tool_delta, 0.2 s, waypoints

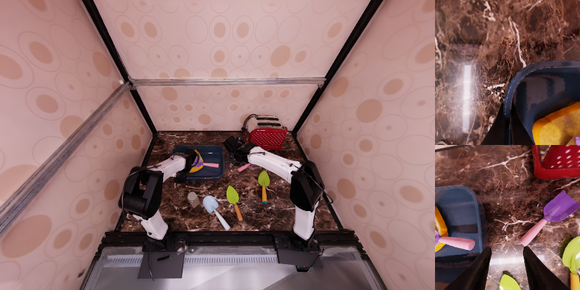R 104 675 449, 1 88 48, 99 6 -13, 50. L -235 742 360, -44 89 11, -1 -12 99, 4. Camera 798, 0 77 64, 100 0 0

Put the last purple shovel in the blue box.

R503525501482503527501 L500500500500500500496
